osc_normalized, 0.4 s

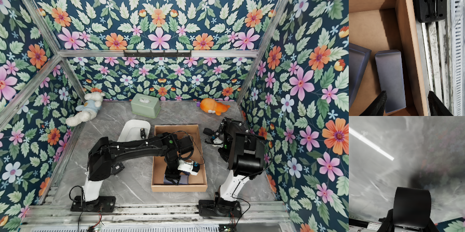R 245 -379 42, -22 -17 -96, 66 -75 -2, 34. L 105 -97 104, -32 -21 -92, -94 16 29, 59. Camera -157 -83 882, 64 1 -77, 3 -100 1

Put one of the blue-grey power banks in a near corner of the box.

[-0.001, -0.005, -0.054, 0.029, 0.014, -0.044, 1.00, -0.007, -0.003, -0.025, 0.045, -0.004, -0.003, -0.29]
